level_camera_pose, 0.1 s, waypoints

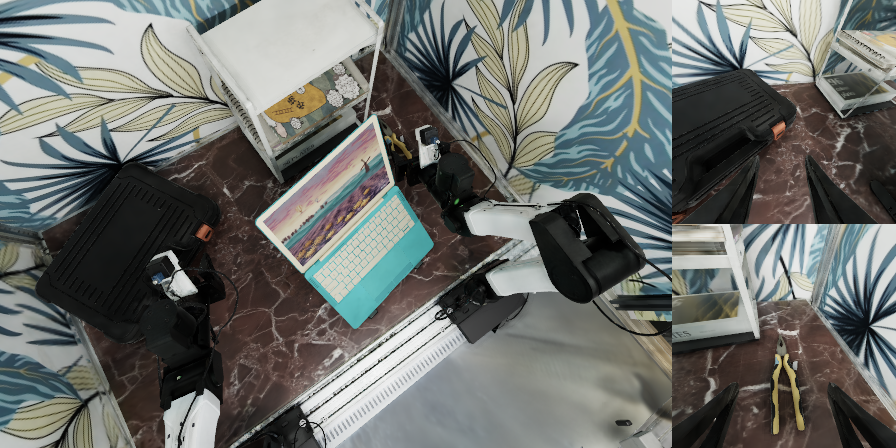R 207 715 387, -33 38 86, 93 -5 37, 94. L -280 651 85, -26 46 85, 93 -11 35, 46. Camera 814, 2 97 25, 100 -2 0
R552679347467538586593495537094 L430663271474546585593489535046

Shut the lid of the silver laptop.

L440658276498552585594472520023
